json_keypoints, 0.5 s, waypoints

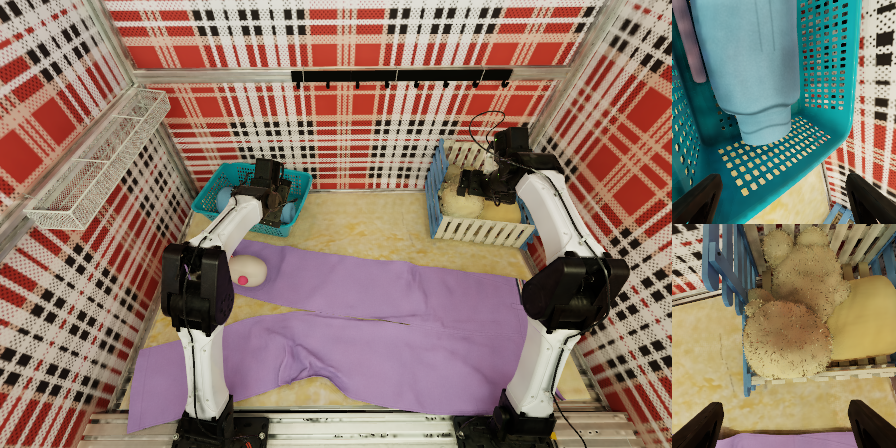R 532 -339 229, 57 -7 -82, -20 -98 -6, 89. L 571 229 152, 67 0 -74, 71 -27 65, 89. Camera -50 55 797, 64 0 -77, -1 -100 0
{"right": {"points": [463.6, -330.4, 327.6, 542.6, -285.4, 232.3, 520.6, -392.0, 226.0]}, "left": {"points": [490.1, 229.4, 240.5, 609.6, 214.6, 187.1, 532.1, 244.1, 116.5]}}

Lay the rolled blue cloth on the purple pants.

{"left": {"points": [535.8, 231.9, 177.3, 653.7, 217.1, 120.4, 573.2, 242.2, 51.4]}}
